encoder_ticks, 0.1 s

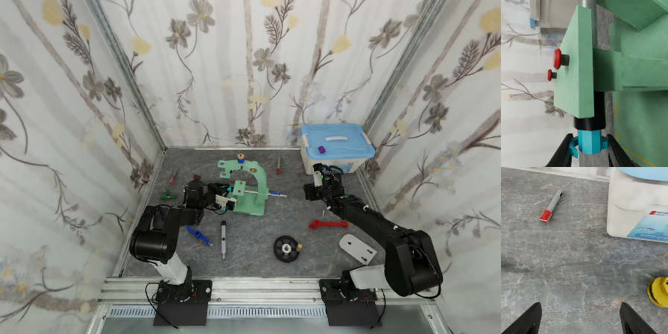R joints 15 80 46 -8 4 1, 382 -220 135, 74 12 -66, 18 -98 2, 69. L joints -6 96 33 38 35 92, 391 166 104, 68 -65 -35, -38 9 -92, 30. Camera -126 60 897, 63 0 -78, 0 -100 0
2215,2959,2575,1958,2092,2064,69,1977,3144,2428,2485,2445,3099,30

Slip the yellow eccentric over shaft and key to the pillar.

2221,3017,2568,1984,2227,2206,69,1975,3144,2429,2486,2450,3100,17
